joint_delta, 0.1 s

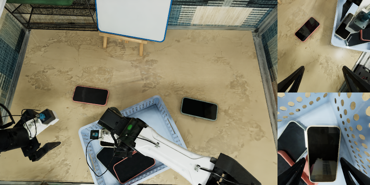R joints 59 116 82 -43 -6 -31, 211 69 35, 1 25 -97, 100 0 1, 90. L joints 20 66 52 -67 29 73, 216 297 141, 28 -41 -87, -82 -58 1, 93. Camera 150 -4 756, 32 1 -95, 3 -100 -1

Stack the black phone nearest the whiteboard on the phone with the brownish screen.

R497513502502498501501 L500500500500500500501
